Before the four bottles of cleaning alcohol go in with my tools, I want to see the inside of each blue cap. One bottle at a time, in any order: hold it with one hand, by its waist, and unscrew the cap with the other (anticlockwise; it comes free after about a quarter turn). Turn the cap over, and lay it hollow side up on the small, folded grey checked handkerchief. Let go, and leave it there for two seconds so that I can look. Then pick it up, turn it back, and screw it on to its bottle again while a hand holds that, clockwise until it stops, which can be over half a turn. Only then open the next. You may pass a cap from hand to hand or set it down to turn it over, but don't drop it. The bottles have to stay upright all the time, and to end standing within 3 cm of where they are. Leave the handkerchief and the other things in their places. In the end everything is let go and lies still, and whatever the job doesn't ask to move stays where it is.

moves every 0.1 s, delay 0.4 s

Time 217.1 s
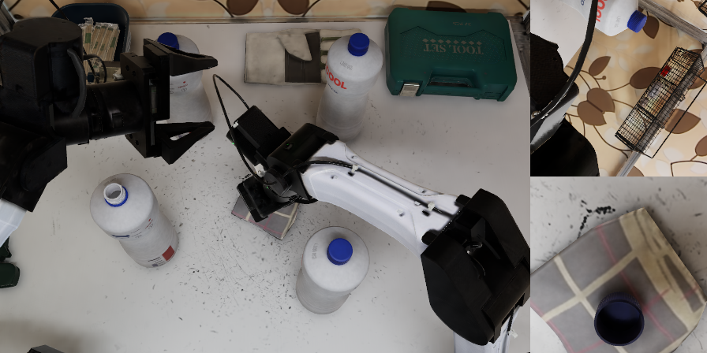C566 R500701329487597521585500553068 L481624331581540543509419558076

R501526502497500497500
R501525502497500497500
R501524502498500498500
R502522502498500498500
R502520500497500497500
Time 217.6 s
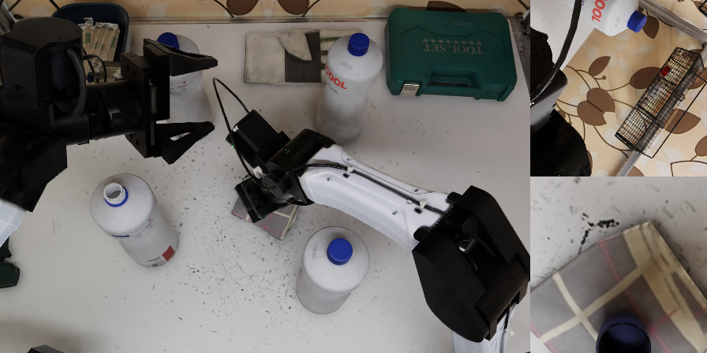C566 R498705330485596523585501553068 L481624331581540543509419558076

R502518500497500497500
R502516500497500497500
R503515501497500497500
R503514501497500497500
R501512500
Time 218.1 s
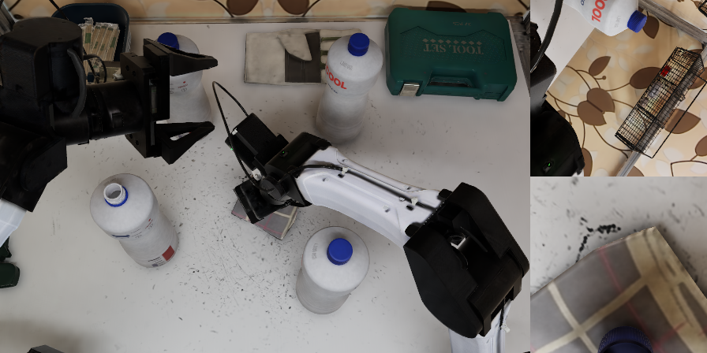C566 R498708331485596523585501553068 L481624331581540543509419558076

R500505501
R499499502
R499497502
hold
hold
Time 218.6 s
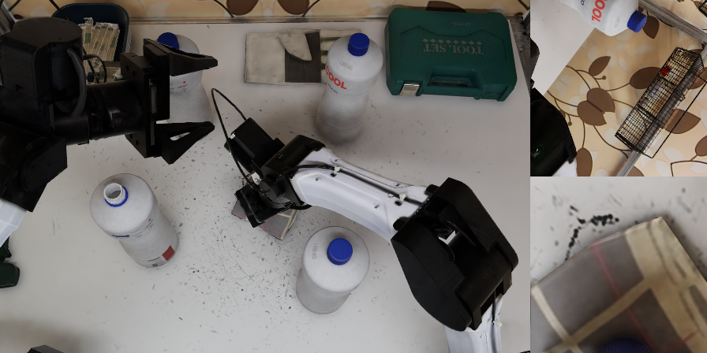C566 R498712330488597520585500553068 L481624331581540543509419558076

R502501499
hold
hold
hold
hold
